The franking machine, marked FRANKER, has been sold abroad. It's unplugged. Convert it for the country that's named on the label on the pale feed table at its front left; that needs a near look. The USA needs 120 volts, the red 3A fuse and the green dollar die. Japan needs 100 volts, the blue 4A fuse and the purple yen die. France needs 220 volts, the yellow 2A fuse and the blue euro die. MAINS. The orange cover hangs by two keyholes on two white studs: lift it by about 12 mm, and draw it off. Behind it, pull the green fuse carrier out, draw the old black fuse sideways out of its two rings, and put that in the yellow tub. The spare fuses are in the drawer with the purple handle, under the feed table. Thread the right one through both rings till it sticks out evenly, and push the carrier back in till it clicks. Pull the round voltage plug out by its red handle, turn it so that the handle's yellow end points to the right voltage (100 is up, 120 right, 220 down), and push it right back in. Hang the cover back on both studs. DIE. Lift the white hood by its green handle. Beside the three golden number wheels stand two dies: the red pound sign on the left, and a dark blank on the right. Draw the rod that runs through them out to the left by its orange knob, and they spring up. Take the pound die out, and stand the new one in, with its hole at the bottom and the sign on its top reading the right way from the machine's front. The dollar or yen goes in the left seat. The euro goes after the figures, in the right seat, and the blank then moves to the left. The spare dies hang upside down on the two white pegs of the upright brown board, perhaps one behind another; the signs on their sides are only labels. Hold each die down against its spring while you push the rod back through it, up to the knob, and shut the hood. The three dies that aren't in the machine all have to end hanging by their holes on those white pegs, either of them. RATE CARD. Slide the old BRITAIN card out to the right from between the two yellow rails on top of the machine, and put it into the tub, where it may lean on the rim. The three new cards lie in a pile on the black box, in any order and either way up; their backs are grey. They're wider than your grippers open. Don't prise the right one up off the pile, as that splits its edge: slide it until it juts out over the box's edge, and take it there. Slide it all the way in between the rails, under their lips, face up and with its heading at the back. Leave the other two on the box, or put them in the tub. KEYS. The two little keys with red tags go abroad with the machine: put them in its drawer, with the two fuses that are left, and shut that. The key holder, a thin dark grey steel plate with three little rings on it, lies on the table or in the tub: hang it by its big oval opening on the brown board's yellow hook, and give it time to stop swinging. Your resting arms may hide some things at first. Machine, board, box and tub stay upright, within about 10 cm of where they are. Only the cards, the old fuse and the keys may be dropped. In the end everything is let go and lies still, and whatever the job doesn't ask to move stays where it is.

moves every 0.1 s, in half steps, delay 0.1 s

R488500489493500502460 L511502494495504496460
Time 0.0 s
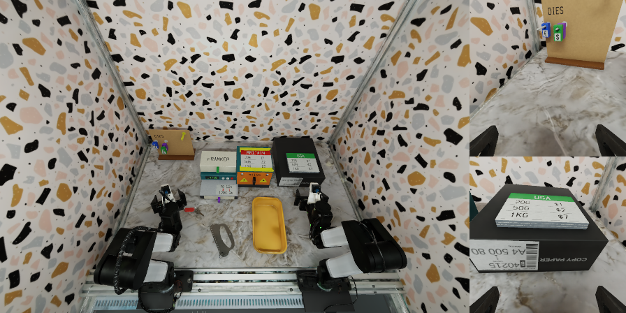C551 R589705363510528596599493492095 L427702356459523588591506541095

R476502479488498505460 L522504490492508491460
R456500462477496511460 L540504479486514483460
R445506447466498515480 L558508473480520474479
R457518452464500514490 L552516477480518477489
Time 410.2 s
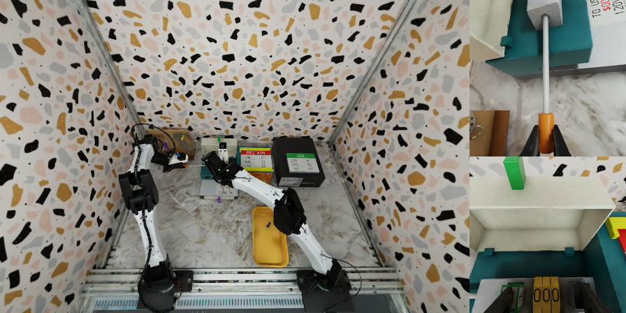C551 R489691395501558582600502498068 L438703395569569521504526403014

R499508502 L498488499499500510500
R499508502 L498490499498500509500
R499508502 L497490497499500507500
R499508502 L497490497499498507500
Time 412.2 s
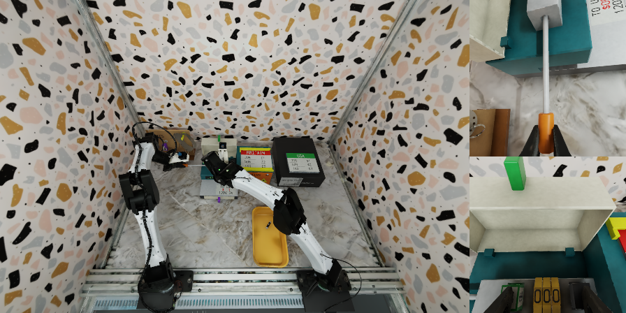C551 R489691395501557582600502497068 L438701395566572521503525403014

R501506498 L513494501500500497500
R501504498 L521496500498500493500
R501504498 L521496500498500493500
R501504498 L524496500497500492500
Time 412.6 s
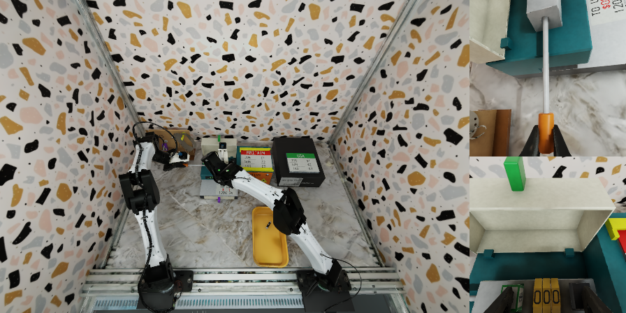C551 R489691395502557582600501497068 L439701395566572520502525403014

R501504498 L525496498496500489500
R500504497 L524496497495500488500
R501504498 L528496498496500486500
R500504497 L531496498495502485500
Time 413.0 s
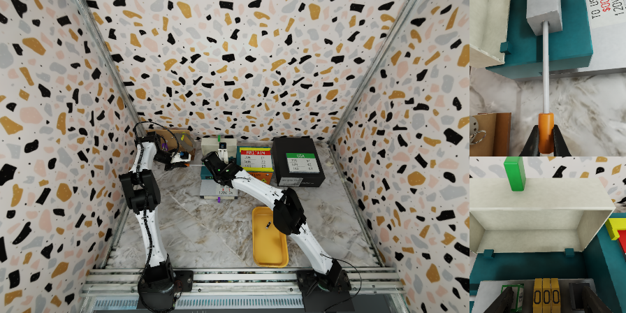C551 R489691395502557582600501497068 L440701395566572520502525403014

R500504497 L531496498493502483500
R500504497 L528496498495502485500
R501504498 L527498497493500483500
R501504498 L525500495495500482500
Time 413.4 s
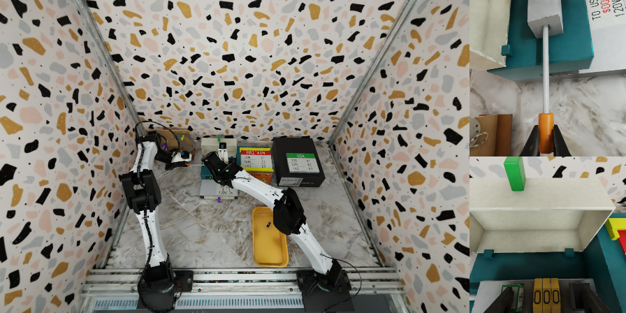C551 R489691395502557582600501497068 L441701395566573520501525403013

R500504497 L525500495495500482500
R500504497 L525500495495500482500
R500504497 L525500495495500482500
R500504497 L524500497495500482500
R501504498 L521500497495500485500
R501504498 L515500498496500486500
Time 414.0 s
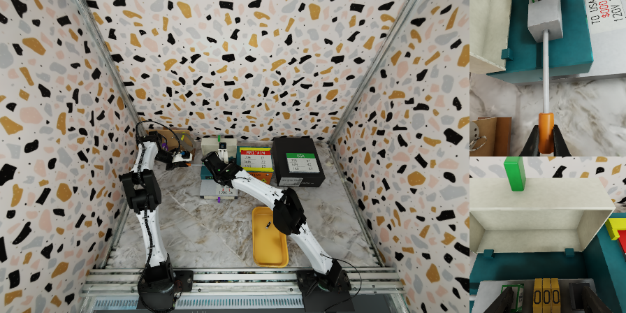C551 R489691395502557582600501497068 L442700395567572519501525403014

R500504497 L513500498496500489500
R500504497 L510500498498500490500
R500504497 L506498500
R501504498
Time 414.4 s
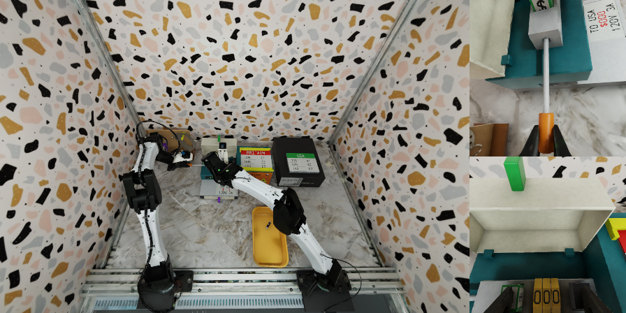C551 R489691395502557582600501497068 L444701395571568518503523403014

R501504498
R501504498 L495504503
R500504497 L495504503
R500504497 L495504503
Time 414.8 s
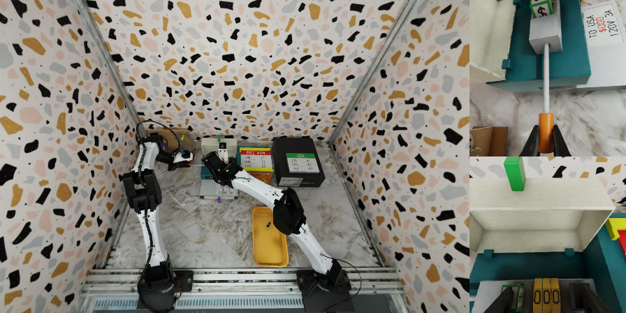C551 R489691395502557582600501497068 L445700394572567518503522403013

R501504498 L495504503
R501504498 L495504503
R500504497 L495504503
R500504497 L495504503
R501504498 L497504503
R501504498 L503504503500500500500
R500504497 L514504502498502496500
R501504498 L528502501495504490500
R501504498 L541502501495504485500
R500504497 L548498500493504481500
R500504497 L552494498492504479500
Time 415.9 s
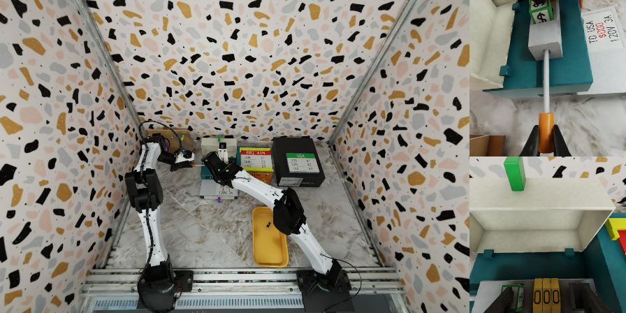C551 R489691395502557582600501497068 L447701395574565516503521402014

R501504498 L565494498490506475500
R501504498 L562494499491506476500
R500504497 L571492498491506474500
R500504497 L579492497491508471500
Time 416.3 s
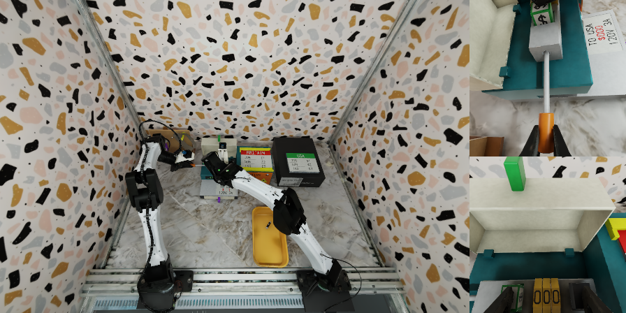C551 R489691395502557582600501497068 L448701395576564515503519402014

R500504497 L581492499491508471500
R500504497 L584492499492508469500
R500504497 L589492498491508468500
R501504498 L592492498491510468500
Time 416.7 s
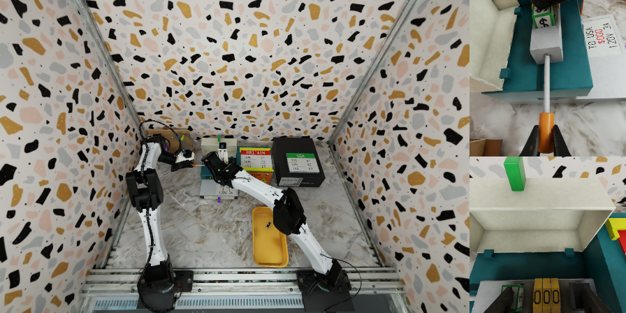C551 R489691395502557582600501497068 L448701395577562515504518402014

R501504498 L596492496491510468500
R500504497 L599492496491510465500
R500504497 L599492496492510467500
R501504498 L572494497493508475500
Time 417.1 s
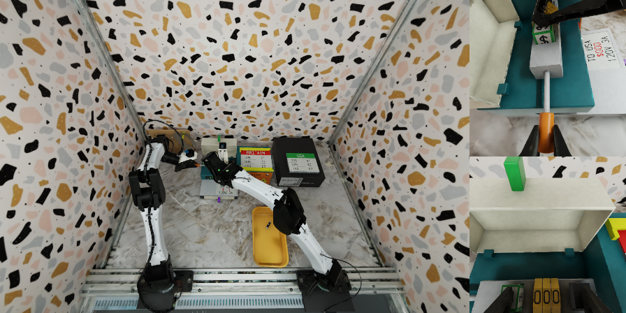C551 R489691395502557582600501497068 L456701395582556511503516401014

R501504498 L524498500496500486500
R500504497 L501498498495498493500
R500504497 L496498499495498496500
R501504498 L496498499
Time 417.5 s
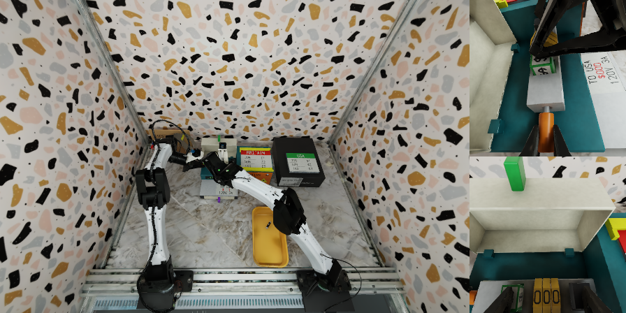C551 R489691395502557582600501497068 L463700395586550508501515401014

R501504498
R500504497
R501504498
R501504498
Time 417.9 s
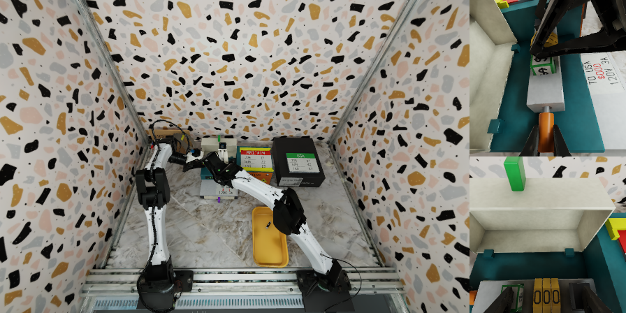C551 R489691395502557582600501497068 L463700395587549508501514401014

R500504497
R501504498
R500504497
R501504498
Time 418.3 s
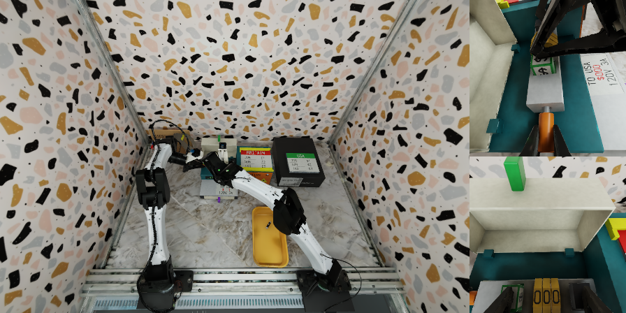C551 R489691395502557582600501497068 L463701394587549508502513401014

R500504497 L503498500
R500504497 L508498499500500497500
R500504497 L513500501
R500504497 L516500500500500494500
R501504498 L521500500501500493500
R501504498 L521500500501502493500
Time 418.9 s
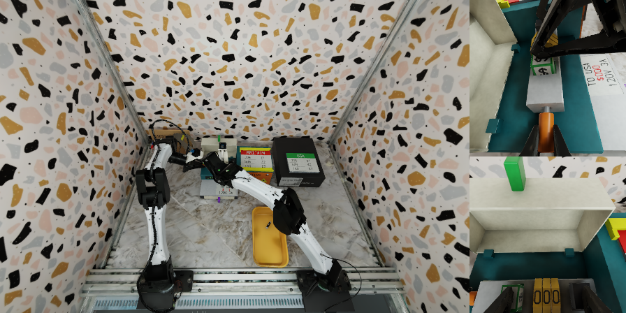C551 R489691395502557582600501497068 L463701394587548508502512401014

R501504498 L520500501
R500504497 L517500502
R501504498 L513500501
R501504498 L509500502
R500504497 L509500502
R500504497 L510500501
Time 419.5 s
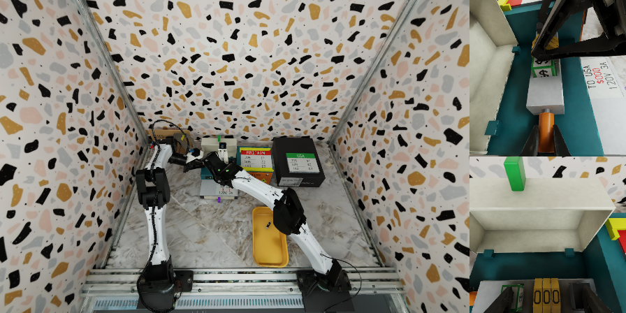C551 R489691395502557582600501497068 L464700394588547508503511401013

R501504498 L510500501
R500504497 L510500501
R501504498 L510500501
R501504498 L509500502
R500504497 L509500502
R500504497 L509500502
R501504498 L507500501
R501504498 L507500501
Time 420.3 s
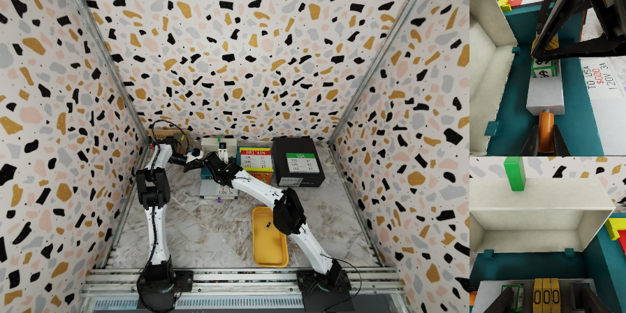C551 R489691395502557582600501497068 L464700394588546507502511401013

R500504497
R500504497
R501504498
R499496492 L502502501502500501519
R499488486 L502502501502500501519
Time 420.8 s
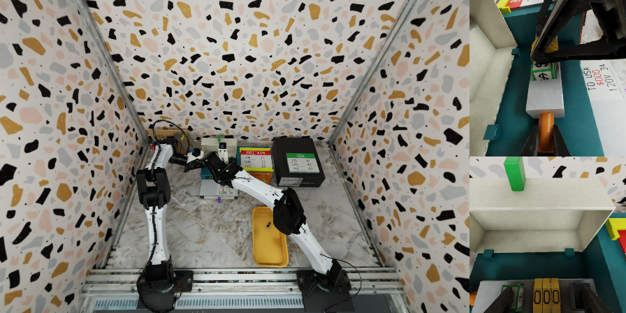C551 R489691395502557582600501497068 L465700395589545507502512401016

R500468473 L498504499500500503512
R500448460 L489510498496498507500
R512434444497496500500 L484512497496496507500
R524422433497494500500 L484512497496498507500
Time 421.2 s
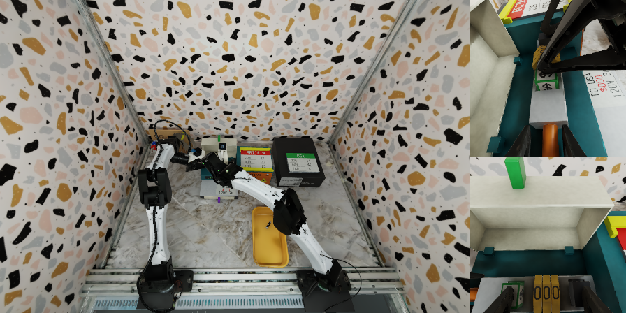C551 R489691393502558582600500498068 L467699395590543507501514401031

R548422430500490500500 L487510497496498507500
R563396449512490508500 L490502499499498507500
R547358485526496522500 L493500499499498507500
R514330520538502533500 L493498499
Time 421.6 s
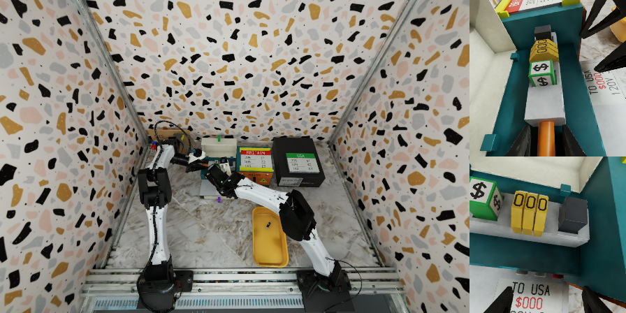C551 R496702376503572569599486510068 L467701394589544507501513401031

R499338544540510533500 L496496499
R500364545536512529500 L497494500
R516372533533508526500 L498492499
R542374516533502523495 L494482495
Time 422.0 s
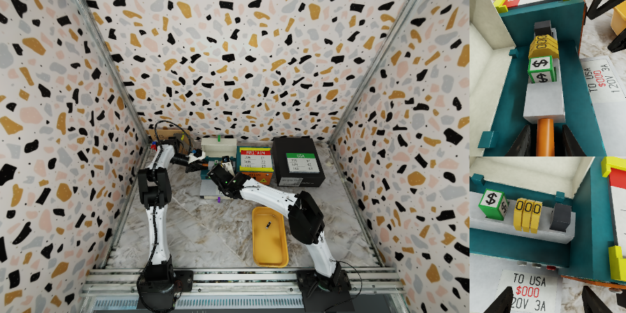C551 R497696375499571571599489512068 L466702394589546507501511401031

R565380498530496521495 L489472491
R573384487528490519492 L488462489
R544386501528492522492 L491464489
R541396501530488521492 L489452485502502501500
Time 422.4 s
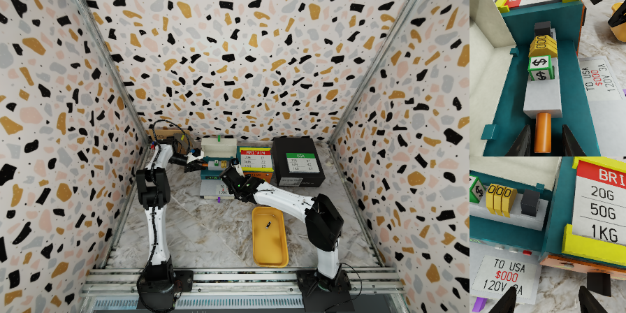C551 R508694370497570571598488517060 L464700393588547507503510401031

R544408501530484518492 L487438481502502504500
R556418493529482515492 L486428480
R561410497532478515494 L494434476498496514500
R555404501538472514500 L501444474493492523500
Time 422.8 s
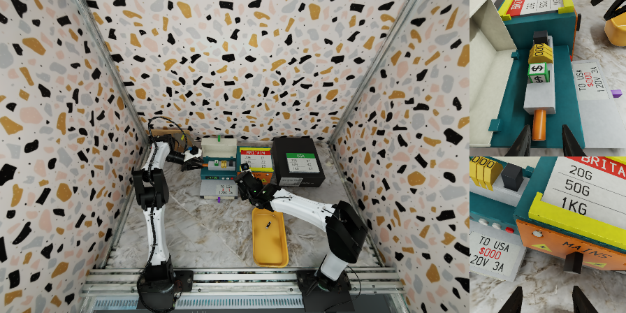C551 R519695364490571570595486527048 L462694391587549507503509400031

R539404507537476516500 L507462480493492523500
R536408510542472513500 L512476484489486528500
R538410512543468511500 L520490489484482534500
R549418508547466507500 L522494496484472537500
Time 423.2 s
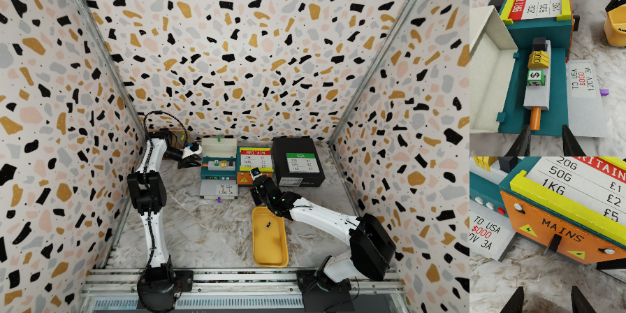C551 R530694359481569570590484541047 L461687388580560510508506400031

R546412511551464505500 L522486506490466539500
R535406517557464505500 L518482513494460537500
R530408521560464502500 L514478523499456534500
R527408527561464500500 L513482530503450530500
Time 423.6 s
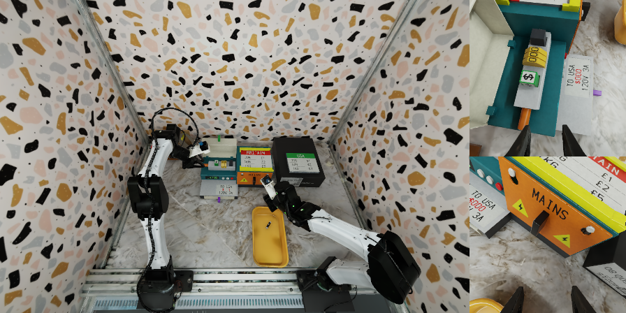C551 R541697355471564571580476554047 L465684385565575514521500402031

R525406530565466498500 L514484533506448527500
R523404531566466497500 L515482540513444522500
R521404531568468495500 L516476546517444517500
R519402536569468494500 L516472549522442511500
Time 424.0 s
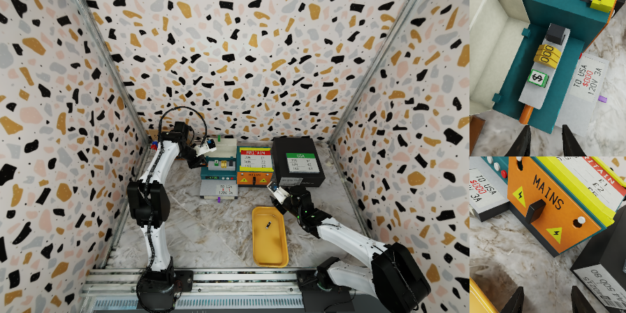C551 R549699355463557573568463563047 L468683386549583526542503409031

R518400537572470494500 L515468556526442507500
R518400540574472491500 L517466557529440504500
R518404540574472488500 L518462561533442499500
R517408544573474487500 L520458562535442493500
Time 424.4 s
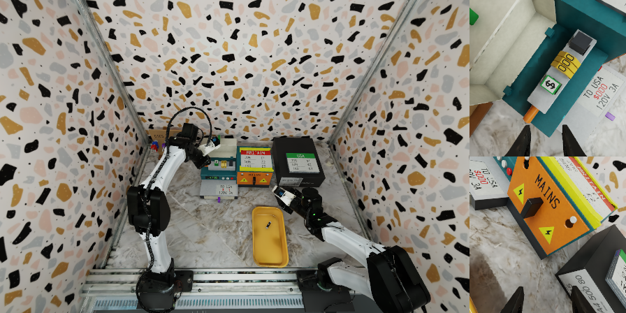C551 R554699357455547576555448565047 L471682388534585541564511424031

R519412546573474484500 L518454564538442490500
R517412547574476482500 L519450567539444486500
R519410548575478481500 L520446568541444483500
R520410550575478481500 L522444567544446480500
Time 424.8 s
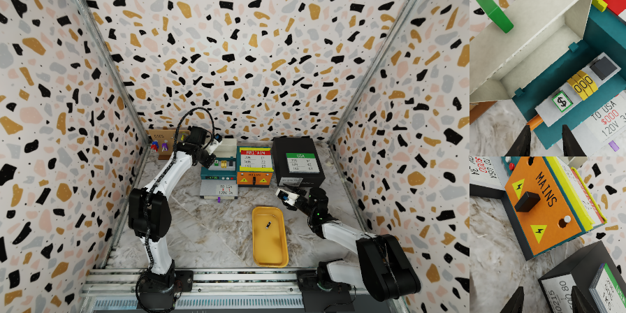C551 R558700361449538577541433561047 L474682392522580555581517444031

R522410551577480479500 L522442567545446476500
R522412557578482478500 L526438568548448473500
R521410564578482475500 L525432572549450468500
R524404576579484473500 L526432573549452466500
